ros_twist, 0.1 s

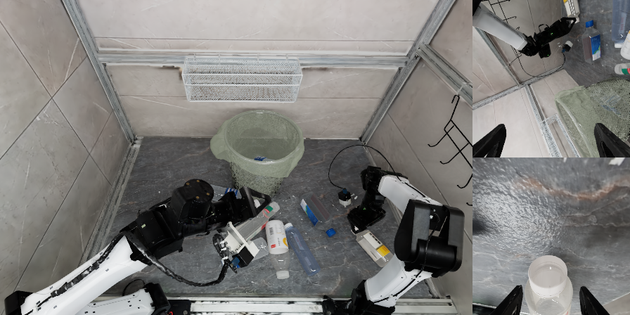R 260 -385 55, -16 -9 -98, 49 -87 0, 57. L 173 23 353, 40 -84 -36, 12 44 -89, 88. Camera -115 74 874, 65 -1 -76, 0 -100 1

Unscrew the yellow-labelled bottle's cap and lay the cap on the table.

right_twist: {linear: {x: 0.003, y: 0.000, z: -0.030}, angular: {x: -0.01, y: -0.02, z: 0.00}}
right_gripper: {position: 0.057}
left_twist: {linear: {x: 0.000, y: -0.001, z: -0.011}, angular: {x: 0.04, y: 0.03, z: 0.00}}
left_gripper: {position: 0.090}
